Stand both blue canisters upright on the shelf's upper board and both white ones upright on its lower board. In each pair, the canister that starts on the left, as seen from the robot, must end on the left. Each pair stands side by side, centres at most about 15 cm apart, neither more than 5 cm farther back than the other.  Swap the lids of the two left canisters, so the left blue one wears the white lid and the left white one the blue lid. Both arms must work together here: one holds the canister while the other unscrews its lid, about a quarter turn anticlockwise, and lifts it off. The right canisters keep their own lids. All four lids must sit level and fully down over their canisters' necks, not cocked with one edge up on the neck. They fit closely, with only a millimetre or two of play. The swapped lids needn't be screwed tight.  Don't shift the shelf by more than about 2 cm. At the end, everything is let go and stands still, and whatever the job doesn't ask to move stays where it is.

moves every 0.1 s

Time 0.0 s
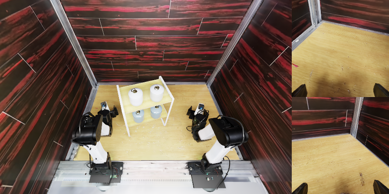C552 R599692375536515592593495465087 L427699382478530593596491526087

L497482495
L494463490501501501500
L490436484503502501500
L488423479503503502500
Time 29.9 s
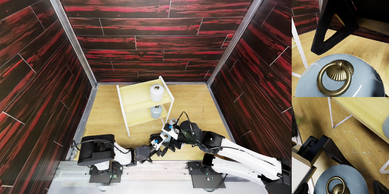C552 R528674314431565531541500591086 L532683314580511559559501419075

hold
R500501500500500500472
R500501500500500500472
R500500499499500500485
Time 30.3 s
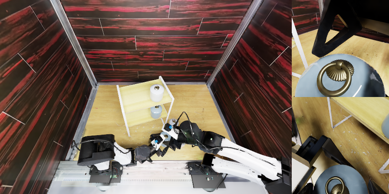C552 R528674314431565531541499591072 L532683314580511559559501419075

R500500500500500500486
R500500499500493500486 L500500500500505500490
R500500499500486500490 L500500499500510500490
R498500496499477500490 L500500497500517500490
R498501493499470499490 L500501494500522499490
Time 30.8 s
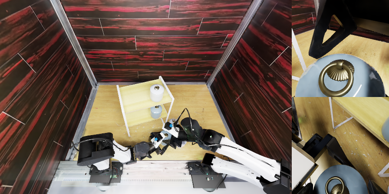C552 R528674316428565526534500594072 L532683316584512552553501415075

R497499489500464499490 L500500490500527499490
R499498485500459499490 L501500486501531499490
R500499482500457499490 L502500482501533499490
R501501478499455499490 L502501478501536500490
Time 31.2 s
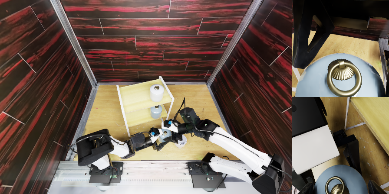C552 R527673319424565503504499600072 L531682319594511533533498406075

R503502477498457500490 L503502476501536500490
R505502477498459500490 L504503475501536500490
R507503477497463500490 L506503475501534500490
R508502477497466499490 L506503475501533500490
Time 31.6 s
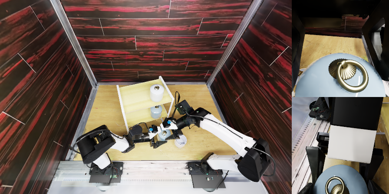C552 R526674318428566479470498595072 L530683318599511510510497401075

R508497478496475500490 L506501475501526500490
R507490480495484501490 L505499479502518499490
R506484485495491501490 L504499484502512499490
R504482489495495500490 L503501488502508499490
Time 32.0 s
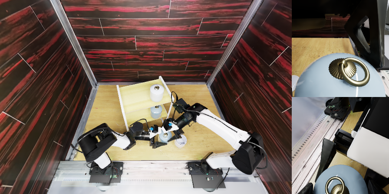C552 R527672315433567468455497589072 L531681315599510495495498400075

R503482492495497500490 L501504490501506500490
R503483493495498500490 L500507491500505501490
R507486493495498501490 L500509492499504502490
R511487492494499500490 L500509495499502502490
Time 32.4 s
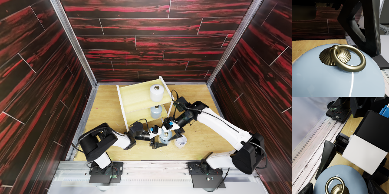C552 R527669314433567467453496588072 L532681313599509491491499400075

R525489490494499500490 L500507497
R536488490495499501490 L500504499
R541488488495498501490 L499503500
R539488483495497502490 L499502500
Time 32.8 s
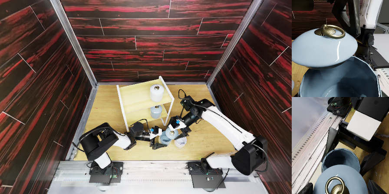C552 R537668316433568469456497590072 L532682313599509490490499401075

R526490480494496502490 L499502500
R514491481494496502490 L499503500
R506493482493496501490 L499502501
R504494484493498501490
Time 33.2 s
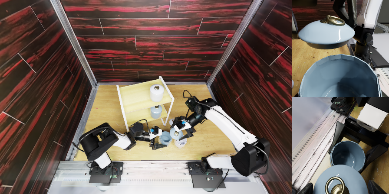C552 R542667315433567469454495589072 L532682313599510490490499401075

R503494486493499501490
R503494487493499501490
R502494488493500501490
R501494490494500501490
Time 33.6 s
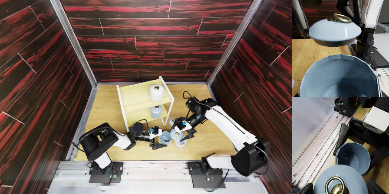C552 R542667313434566466452498588072 L532682313599510491491499400075

R500495493495500501490
R500497496
R500498499
hold
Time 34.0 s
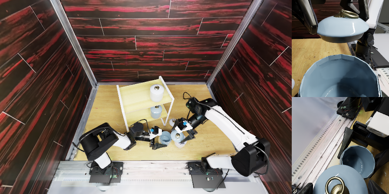C552 R542666311433565463452501588072 L532682313599510491491499400075

hold
R500500502
R500500502
R500500502
R500500502
R500500502
R500500502
hold
R512499517501510500490
R524498531501519500490
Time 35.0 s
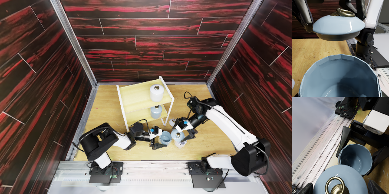C552 R544665314431565467458501591072 L532682313599510491491499400075

R538507547500528500490
R544516553500530500490
R545532554500527500490
R544545553500524500490
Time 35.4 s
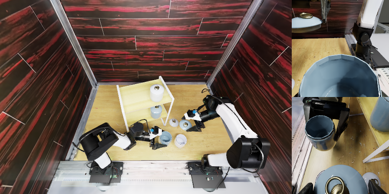C552 R560670331424565492492502600072 L532682313599510491491499400075

R541555551501521500490
R541557552503521499490
R539562547504523499490
R539566543504526499490
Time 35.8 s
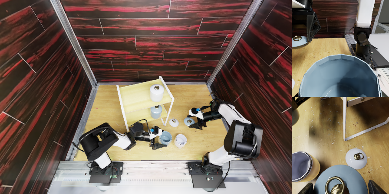C552 R573688345424565510516504599072 L532683313599510491491499400075

R526567514504529499490
R514564491504530499490
R504552482505525498490
R503537492508519497490
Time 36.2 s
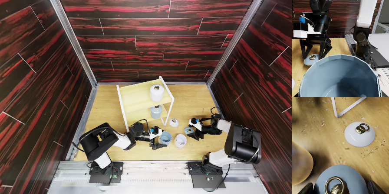C552 R576710337429565527542508590072 L532683313599510491491499400075

R506526509510512496490
R507522513508507497490
R506514513506504497490
R505509509504503498490
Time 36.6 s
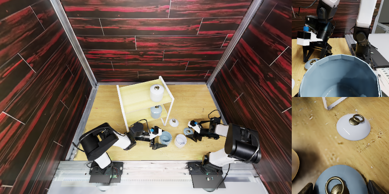C552 R578715339433565535548502588072 L532683313599510491491499400075

R502504504503502499490
R501504501
R500503499500502500515
R500502498500501500515
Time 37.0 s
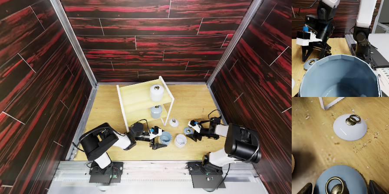C552 R578716340433565537549501587080 L532683313599510491491499400075

R500501498500501500512
R500499499
R513487492
R527475485500500499500
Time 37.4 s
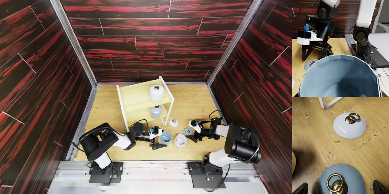C552 R581714339434565538551501586086 L532683313599510491491499400075

R507472505501486499500
R475476525501470500500
R446489538498460501500
R442498541497462501500
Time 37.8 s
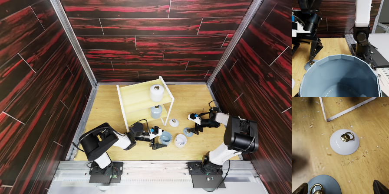C552 R575707351426565520525498597086 L532683313599510491491499400075

R454501533497471501500
R465500525498477500500
R481500508497487500500
R491501498497493500500
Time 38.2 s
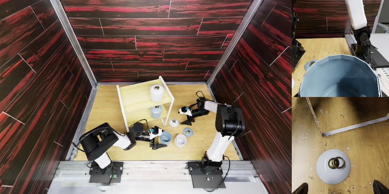C552 R565707362424565503502498600086 L532683313599510491491499400075

R496502491496497500500
R498502492497498500500
R498502494497498500500
R498503495498498500500
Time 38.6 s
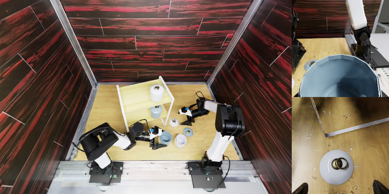C552 R564707360423564501501499600086 L532683313599510491491499400075

R498503496
R498502498
R499501499
hold
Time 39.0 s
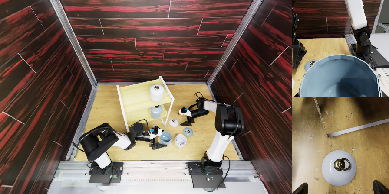C552 R564707359423564500500500600086 L532683313599510491491499400075

hold
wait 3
R490508499
R480516497
R474521497
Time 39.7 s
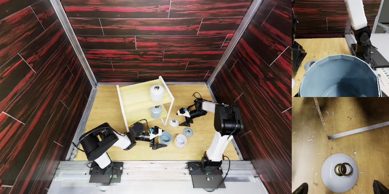C552 R560710358424564498498500600086 L532683313599510491491499400075

R474521498
R483518504500503500500
R490516506501504500500
R496512506501504500500
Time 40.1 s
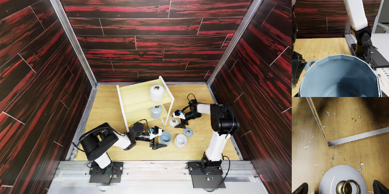C552 R554715358424565498498501600086 L532683313599510491491499400075

R499508503501503500500
R500504502
R500503500
R500503499
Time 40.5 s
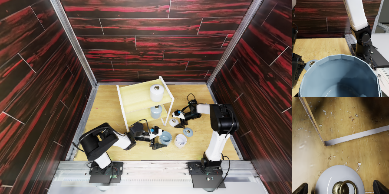C552 R554716359424565499499500600086 L532683313599510491491499400075

R500503498
R500502499
hold
hold
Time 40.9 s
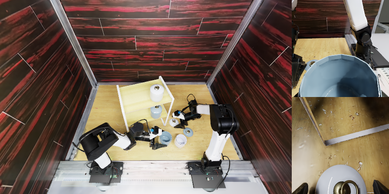C552 R554716359424565500500500600086 L532683313599510491491499400075

hold
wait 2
R500502499
R500505499
R500506500
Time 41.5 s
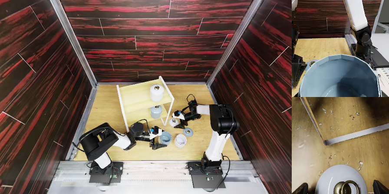C552 R554717358424565500500500600086 L532683313599510491491499400075

R500507500
R500507501499500500472
R500507500499500500472
R500506500499500500485
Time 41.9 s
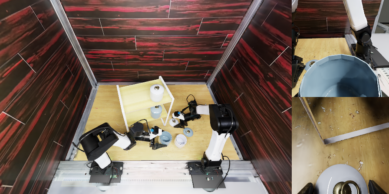C552 R554718359424565500500500600073 L532683313599510491491499400075

R500507500499500500486
R500498500499500500486
R500489500
R500471498
R500454496
R501437480501499497490
R502429466502498495490
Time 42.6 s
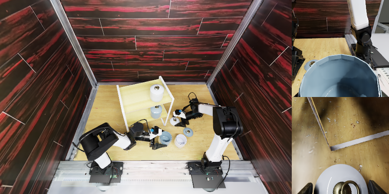C552 R554706356424565500500499600073 L532683313599510491491499400075

R503430448501498493490
R504438437497498492490
R506445432494498491490
R506447432493498491490
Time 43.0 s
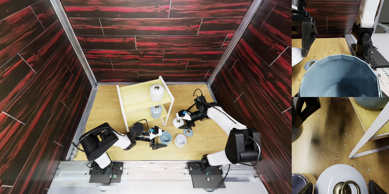C552 R554684340428570501496495600073 L532683313599510491491499400075

R505446432493498491490
R504442433494498491490
R498442437496499491490
R493445438495500491490
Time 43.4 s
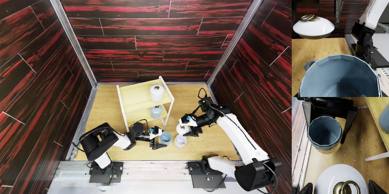C552 R552666320433574497491495599073 L532683313599510491491499400075

R477467456495501492490
R464485477495504494490
R456502498495507495490
R453506514499510498490
